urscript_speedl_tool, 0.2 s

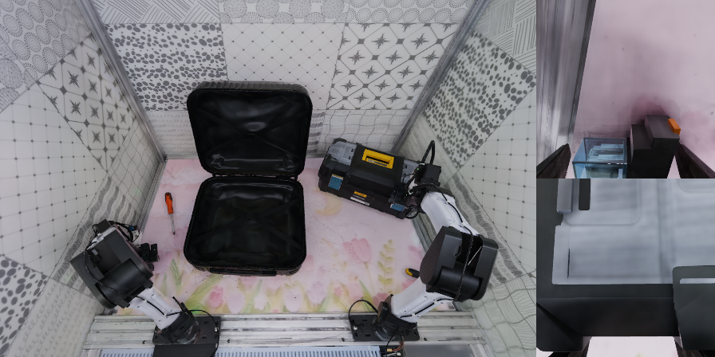R 511 758 503, 23 84 49, 91 -1 -42, 69. L -453 882 311, -2 100 8, 95 -1 30, 89. Camera 895, 0 78 62, 100 0 0

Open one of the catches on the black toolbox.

speedl(in_tool([-0.003, 0.002, -0.002, -0.01, -0.01, 0.00]), a=5) # right
rq_move(178) # right
speedl(in_tool([0.000, 0.000, 0.000, 0.00, 0.00, 0.00]), a=5) # left
rq_move(124) # left
